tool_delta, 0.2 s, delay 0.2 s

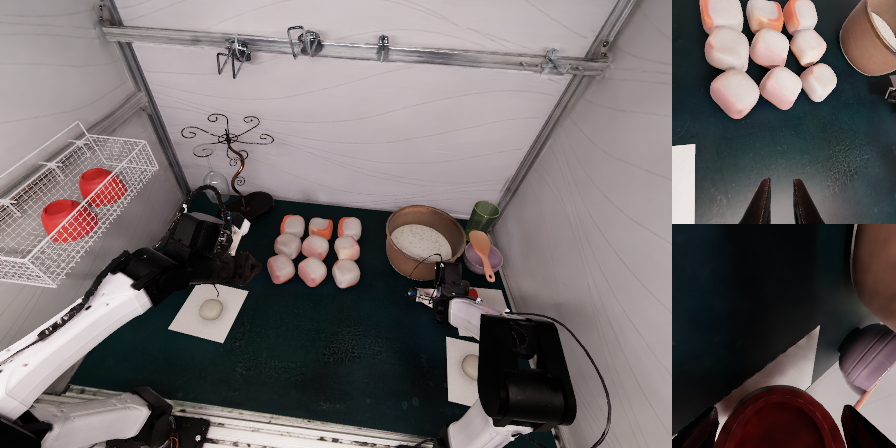R 369 760 438, 51 72 47, 16 -62 77, 80. L -169 582 413, 47 71 53, 88 -36 -31, 17. Camera 804, 3 72 69, 100 -4 0

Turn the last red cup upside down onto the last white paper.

R499521494489524525494 L500500500500500500499
